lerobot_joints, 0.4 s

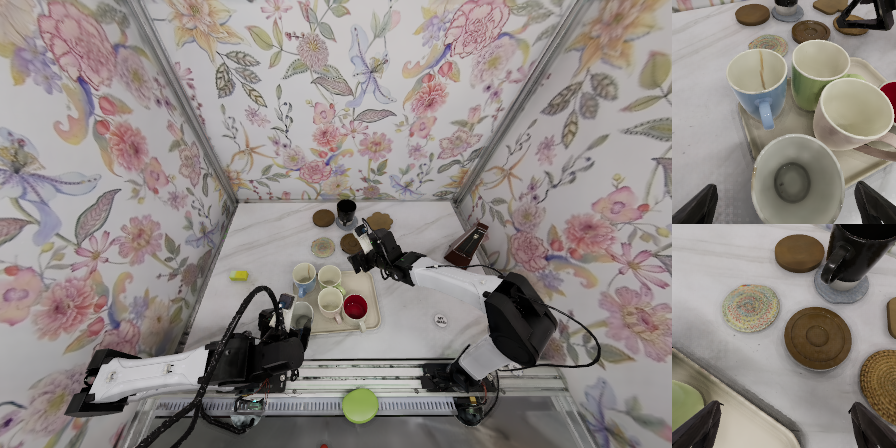R joints 38 96 59 -5 2 2, 368 -32 114, 61 41 -68, 56 -83 0, 94. L joints -83 32 28 -56 -46 -50, 139 183 134, 76 -25 -60, -32 -95 0, 94. Camera -62 60 793, 64 0 -77, 0 -100 0
{"right_j1.pos": 37.8, "right_j2.pos": 95.9, "right_j3.pos": 59.1, "right_j4.pos": -5.2, "right_j5.pos": 2.5, "right_j6.pos": 2.4, "right_grip.pos": 99, "left_j1.pos": -82.8, "left_j2.pos": 31.5, "left_j3.pos": 28.4, "left_j4.pos": -55.9, "left_j5.pos": -46.1, "left_j6.pos": -50.5, "left_grip.pos": 99}

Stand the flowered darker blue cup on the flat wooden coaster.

{"right_j1.pos": 40.1, "right_j2.pos": 84.5, "right_j3.pos": 51.3, "right_j4.pos": -9.5, "right_j5.pos": -2.4, "right_j6.pos": -1.9, "right_grip.pos": 100, "left_j1.pos": -82.6, "left_j2.pos": 31.3, "left_j3.pos": 28.7, "left_j4.pos": -55.7, "left_j5.pos": -45.8, "left_j6.pos": -50.2, "left_grip.pos": 100}
